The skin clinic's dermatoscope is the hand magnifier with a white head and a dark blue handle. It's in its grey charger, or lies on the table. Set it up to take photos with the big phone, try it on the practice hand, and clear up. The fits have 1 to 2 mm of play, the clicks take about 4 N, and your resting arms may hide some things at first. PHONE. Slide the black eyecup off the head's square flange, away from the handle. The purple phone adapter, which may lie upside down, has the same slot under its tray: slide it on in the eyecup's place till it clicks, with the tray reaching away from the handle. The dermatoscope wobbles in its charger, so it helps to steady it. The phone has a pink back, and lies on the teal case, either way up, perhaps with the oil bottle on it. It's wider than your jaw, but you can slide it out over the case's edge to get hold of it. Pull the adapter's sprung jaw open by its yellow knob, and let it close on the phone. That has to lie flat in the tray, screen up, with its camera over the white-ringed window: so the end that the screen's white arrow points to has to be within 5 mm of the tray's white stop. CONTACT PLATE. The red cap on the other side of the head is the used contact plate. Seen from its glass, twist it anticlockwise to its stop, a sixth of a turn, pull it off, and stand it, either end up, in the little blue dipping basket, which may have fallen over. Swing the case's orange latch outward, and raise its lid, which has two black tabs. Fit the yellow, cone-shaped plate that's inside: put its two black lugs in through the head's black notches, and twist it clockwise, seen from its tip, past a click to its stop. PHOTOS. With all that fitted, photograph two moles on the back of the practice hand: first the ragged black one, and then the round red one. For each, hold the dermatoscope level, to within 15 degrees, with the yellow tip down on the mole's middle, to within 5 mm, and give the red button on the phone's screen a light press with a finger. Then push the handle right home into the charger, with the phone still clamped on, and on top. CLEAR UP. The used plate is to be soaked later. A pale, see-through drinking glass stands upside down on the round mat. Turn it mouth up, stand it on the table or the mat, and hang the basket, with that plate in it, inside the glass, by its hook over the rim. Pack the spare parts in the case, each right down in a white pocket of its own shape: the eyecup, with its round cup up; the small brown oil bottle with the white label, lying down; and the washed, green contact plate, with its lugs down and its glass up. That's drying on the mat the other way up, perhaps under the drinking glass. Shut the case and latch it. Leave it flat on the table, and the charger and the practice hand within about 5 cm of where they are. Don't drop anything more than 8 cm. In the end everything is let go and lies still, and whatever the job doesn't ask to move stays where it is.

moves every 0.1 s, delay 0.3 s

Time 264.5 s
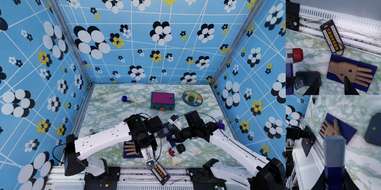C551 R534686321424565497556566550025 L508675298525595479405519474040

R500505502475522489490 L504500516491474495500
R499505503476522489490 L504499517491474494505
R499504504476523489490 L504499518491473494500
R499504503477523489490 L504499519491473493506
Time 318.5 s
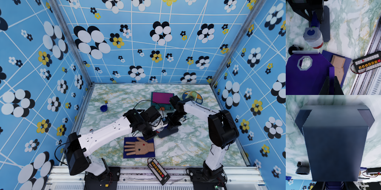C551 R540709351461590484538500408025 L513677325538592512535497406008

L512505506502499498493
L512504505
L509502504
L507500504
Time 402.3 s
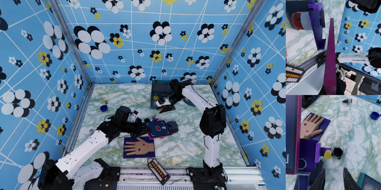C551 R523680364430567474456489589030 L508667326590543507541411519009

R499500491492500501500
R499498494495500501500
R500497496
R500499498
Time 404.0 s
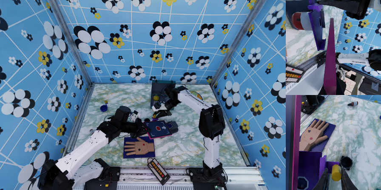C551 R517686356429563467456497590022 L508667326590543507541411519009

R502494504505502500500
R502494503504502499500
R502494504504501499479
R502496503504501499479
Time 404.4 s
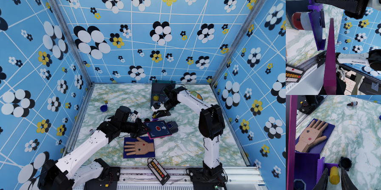C551 R516686356429563468456497590022 L508667326590543507541411519009

R502499503502501499488
R502500502502500499488
R502500501501500499488
hold
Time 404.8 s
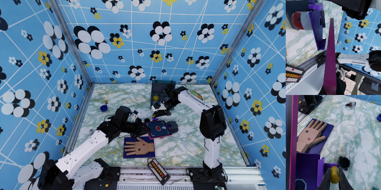C551 R516685357429563470457494590013 L508667326590543507541411519009

hold
R500500505 L497500507501501500492
R498500510 L494500514503503500492
R497500514 L491501520504505500492
R494501518 L491504519504508500492
R493502518 L492506514503510501492
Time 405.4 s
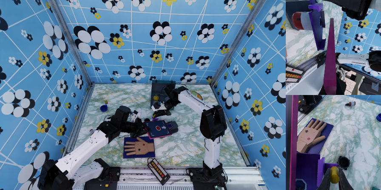C551 R516685357429564471457494590013 L508667327590543508541411519009

R493502517 L494506509503510500492
R494502514 L496505504502510500492
R494502514 L498505503501508499492
R495502514 L499505502501507499492
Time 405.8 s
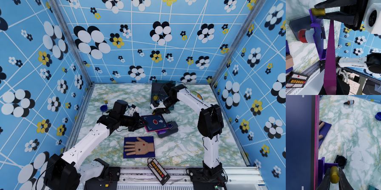C551 R515684360430565471457495590014 L505667336589544509543410513009

R495502514 L500506502500506499492
R496502511 L500507502500506499492
R497502509 L501507503499506500492
R498502507 L501507503499505500492
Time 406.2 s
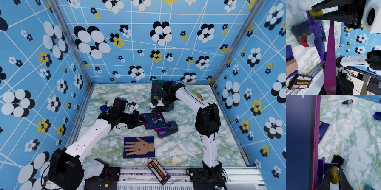C551 R514684363430565471457495590014 L504667339589544508544410507009

R498502507 L500506502499504499492
R498502507 L500505500498503499492
R498502507 L500504499498503499492
R498502507 L500504499498502499492
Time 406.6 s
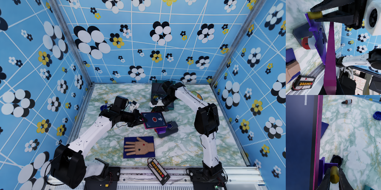C551 R513684363430566470457495590014 L504668341589545506545411504009

R498502506502500503490 L500504498497502499492
R499502504 L500504498497502499492
R499502504 L500504497497502499492
R499502503 L500503497497502499492
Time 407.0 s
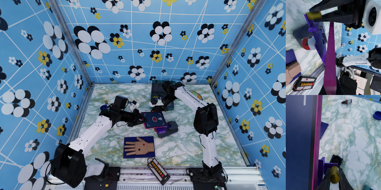C551 R513685364431565470457496590014 L504668341589545506545411502009

R499502502 L501501496
R499502502 L500501497
R499502502 L500501498
R499502502
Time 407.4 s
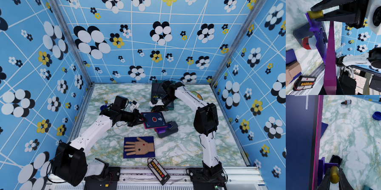C551 R513684364430565470457496590014 L504669341589545504544410503009

R500501502
R500501502
R500501502
R500501502
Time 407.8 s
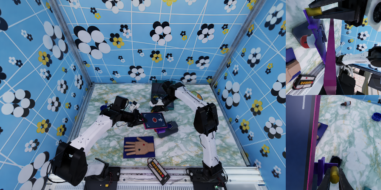C551 R513685364429563470458496591014 L504669341590544503544410504009

R500501502
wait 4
L498505500499499501492
L497510501497499502492
L495514500497499502492
L494518498498499501492
L495515497
L498510496
L500502499
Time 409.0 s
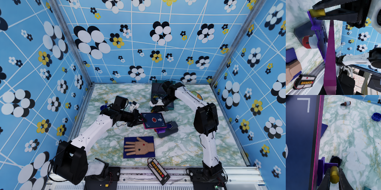C551 R513685364429563470458496591013 L503671341589545503545411506009

hold
L502502496
L504503493500500499492
L505503491
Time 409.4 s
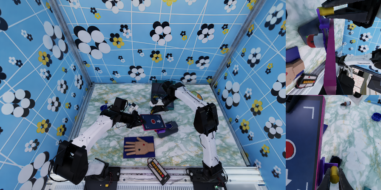C551 R513685365429563470458496591013 L502673341589546502545411508009

L505502490
L505501491
L503500494
L501499498
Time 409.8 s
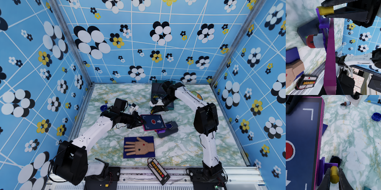C551 R513685365429563470458496591013 L503674340590545502544411507009

L501501499497496499492
L501504499494494498492
L501505500491492497492
L501505500490492497492
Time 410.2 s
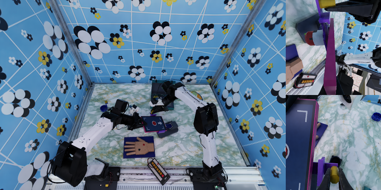C551 R513685365429563470458495591013 L503675338590544501544411509009

L501504500492494498492
L501503500494495499492
L501502501496497500492
L501502501497497500492
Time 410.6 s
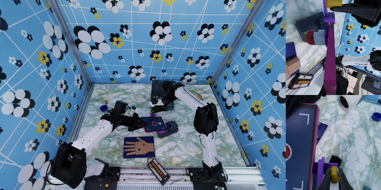C551 R513685365429564470458495591013 L503676338591542503541410517009

L501502501497497500492
L501502501497497500492
L501502501497497500492
L501501501497498500492
